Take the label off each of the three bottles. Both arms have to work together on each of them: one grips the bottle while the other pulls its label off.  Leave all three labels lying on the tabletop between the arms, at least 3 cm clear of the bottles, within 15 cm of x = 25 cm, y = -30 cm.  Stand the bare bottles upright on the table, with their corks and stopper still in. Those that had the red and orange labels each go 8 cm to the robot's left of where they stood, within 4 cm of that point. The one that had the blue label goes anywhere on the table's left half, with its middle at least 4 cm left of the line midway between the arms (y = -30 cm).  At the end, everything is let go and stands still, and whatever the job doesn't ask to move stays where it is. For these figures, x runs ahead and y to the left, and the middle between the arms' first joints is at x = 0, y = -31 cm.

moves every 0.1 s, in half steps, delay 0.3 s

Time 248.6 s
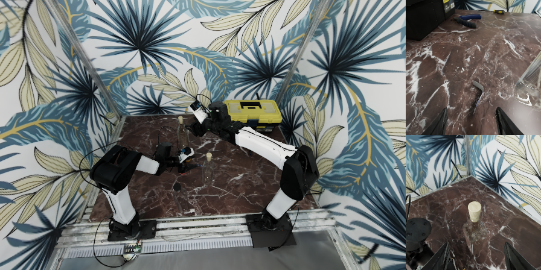C552 R489634381425541552558501582063 L494687358588541523526500403056

L494464490
L496462492502506498500
L498460496502506496500
L498458498504504496500
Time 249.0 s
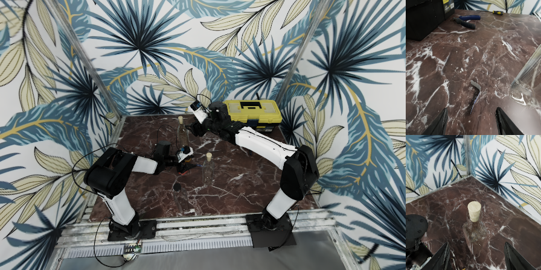C552 R489634381425541552558501582063 L492685356588542522526498403056

L500460500504504496500
L502464500504504496500
L502468500504504496500
L502472500504504496500
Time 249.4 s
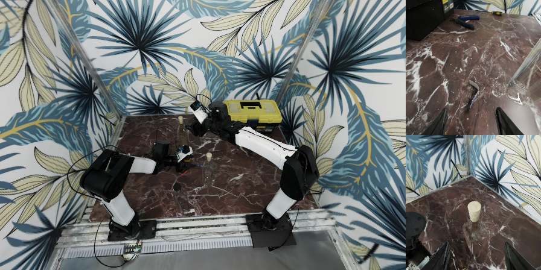C552 R489634381425541552558501582063 L492683356588543522525497403056

L502472500504504496500
L502470502504504496500
L502474502504504496500
L502482500504504496500
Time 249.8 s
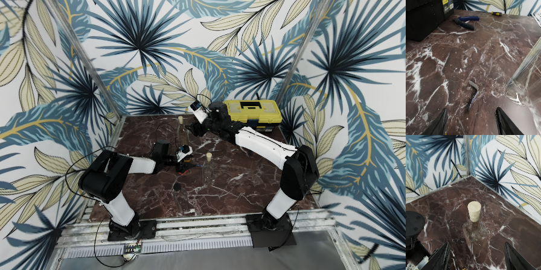C552 R489634381425541552558501582063 L492683355588543522525497403056

L500496498
L500502496
hold
hold
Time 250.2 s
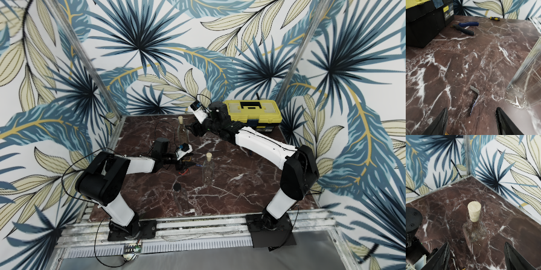C552 R489634381425541552558501582063 L492679356589541521524499403056

hold
hold
hold
hold
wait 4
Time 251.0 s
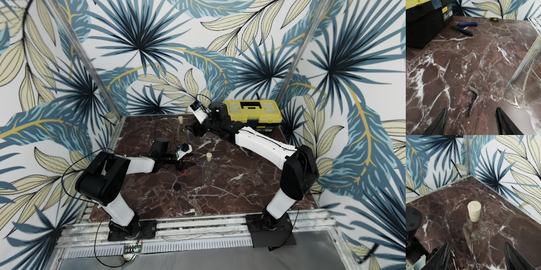C552 R489634381425542552558501582063 L492679356589541521523499403056

hold
hold
hold
hold
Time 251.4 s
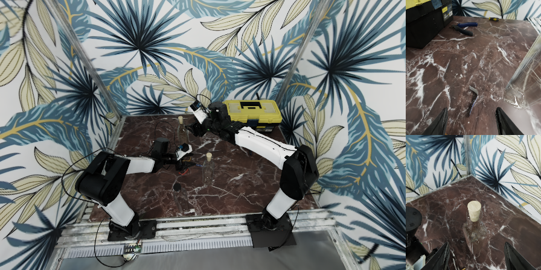C552 R489634381425542552558501582063 L492679356589541521523499403056

hold
hold
hold
hold
